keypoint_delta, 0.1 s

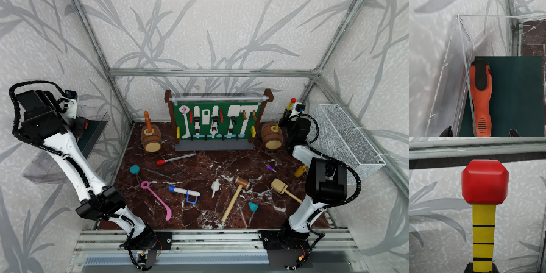R 451 601 674, 9 -4 99, 99 6 -9, 11. L -489 466 441, -36 65 67, 92 36 14, 41. Camera 883, 1 77 64, 100 -1 0

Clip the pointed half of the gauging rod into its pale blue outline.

R500488500512503499489502501 L508500502509499503502493509
